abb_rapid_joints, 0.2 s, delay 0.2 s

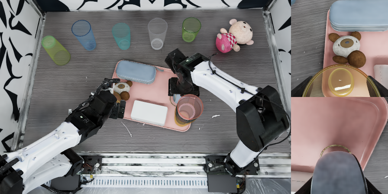R joints 34 106 76 -59 0 36, 279 -119 66, 0 0 -100, -4 -100 0, 65. L joints -39 67 27 -13 -17 -20, 251 166 69, 62 -12 -77, -22 -97 -2, 89. Camera 2 1 873, 31 3 -95, 0 -100 -3
T_ROB_R: MoveAbsJ [34.4,105.9,75.5,-59.5,0.2,36.2], vmax, fine, tool0;
T_ROB_R: g_MoveTo 64.9;
T_ROB_L: MoveAbsJ [-39.1,66.7,26.9,-13.2,-17.1,-19.5], vmax, fine, tool0;
T_ROB_L: g_MoveTo 89.3;

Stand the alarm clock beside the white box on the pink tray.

T_ROB_R: MoveAbsJ [34.5,105.2,77.4,-63.9,0.2,36.8], vmax, fine, tool0;
T_ROB_R: g_MoveTo 43.9;
T_ROB_L: MoveAbsJ [-39.1,60.9,39.2,-32.2,-16.6,-18.7], vmax, fine, tool0;
T_ROB_L: g_MoveTo 90.0;
